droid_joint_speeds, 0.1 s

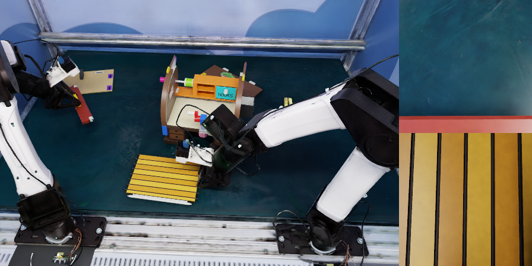R joints 53 87 38 -13 -16 -28, 151 -24 19, 3 51 -86, 100 -9 -1, 31. L joints 29 112 79 -50 45 84, 386 380 79, 39 -58 -71, -84 -54 -1, 40. Camera -296 -34 686, 67 3 -74, 4 -100 0

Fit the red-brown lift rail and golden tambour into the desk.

[0.00, 0.01, 0.01, -0.01, 0.00, 0.00, 0.68, 0.00, 0.00, 0.00, 0.00, -0.01, 0.00, 1.00]
